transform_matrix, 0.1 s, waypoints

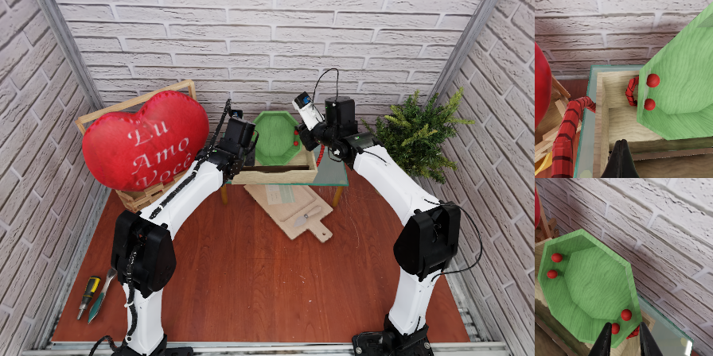R 541 -109 300, 81 38 -45, 52 -81 28, 24. L 511 77 241, 80 -7 -59, -8 -100 1, 0. Camera -129 61 883, 63 -7 -77, -7 -100 4
right matrix: 0.256 0.525 0.812 0.541 0.458 -0.805 0.376 -0.109 0.851 0.276 -0.447 0.300; gripper: 0.024
left matrix: 0.588 -0.085 0.805 0.511 -0.042 -0.996 -0.074 0.077 0.808 0.010 -0.589 0.241; gripper: 0.000

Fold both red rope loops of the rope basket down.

right matrix: 0.421 0.365 0.830 0.515 0.314 -0.918 0.244 -0.119 0.851 0.158 -0.501 0.293; gripper: 0.014
left matrix: 0.586 -0.084 0.806 0.510 -0.043 -0.996 -0.073 0.077 0.809 0.009 -0.587 0.241
